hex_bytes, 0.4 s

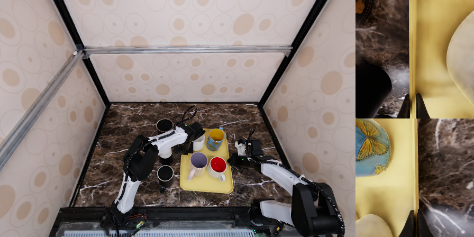R 290 835 390, -38 83 41, 90 44 -6, 5. L 29 827 436, -7 99 13, 100 7 -4, 7. Camera 880, 0 77 64, 100 -1 0

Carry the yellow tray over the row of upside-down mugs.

8497BD76E7FC8087FDFFF81D7F4757800800800FFF
